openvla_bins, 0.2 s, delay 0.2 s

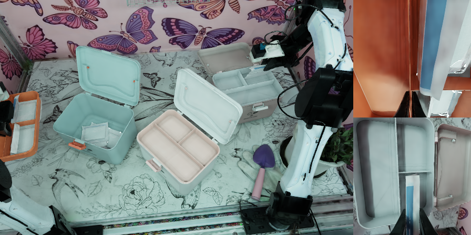R 294 -170 816, -37 38 85, -23 -92 31, 15. L -462 41 678, 0 57 82, 97 -20 14, 2. Camera 782, 0 -56 -83

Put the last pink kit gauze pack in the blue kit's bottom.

110 118 101 139 128 142 0 128 128 128 128 128 128 0
